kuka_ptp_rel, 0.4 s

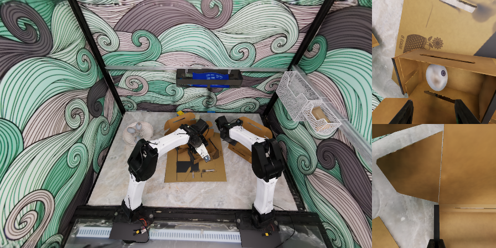R joints 21 115 86 -46 35 57, 436 -238 85, 41 -45 -79, -67 -74 7, 6. L joints -42 117 97 -47 6 108, 348 -35 105, 23 -34 -91, -43 81 -40, 51. Camera -139 30 882, 65 4 -76, 5 -100 -1

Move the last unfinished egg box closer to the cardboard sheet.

R: PTP_REL {A1 1.54, A2 2.87, A3 3.63, A4 -8.96, A5 2.44, A6 12.74}
R: GRIP(1.3)
L: PTP_REL {A1 -0.48, A2 -12.89, A3 -15.67, A4 6.52, A5 -6.06, A6 -3.69}
L: GRIP(50.0)
